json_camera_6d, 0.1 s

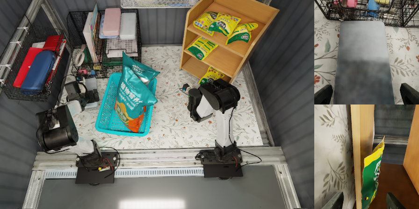R 288 -96 1057, 56 -63 55, 11 -60 -79, 55. L -389 -59 1037, -9 -28 96, 99 -15 5, 89. Camera 936, -2 -46 -89
{"right": {"position": [0.288, -0.096, 1.057], "rotation": [-0.824, -0.501, 0.265, 0.108, -0.598, -0.794], "gripper": 0.055}, "left": {"position": [-0.389, -0.059, 1.037], "rotation": [-0.134, -0.948, -0.290, 0.987, -0.155, 0.050], "gripper": 0.089}}

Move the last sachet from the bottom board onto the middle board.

{"right": {"position": [0.291, -0.105, 1.070], "rotation": [-0.837, -0.466, 0.285, 0.086, -0.627, -0.774], "gripper": 0.055}, "left": {"position": [-0.389, -0.059, 1.037], "rotation": [-0.133, -0.947, -0.292, 0.987, -0.154, 0.050], "gripper": 0.090}}
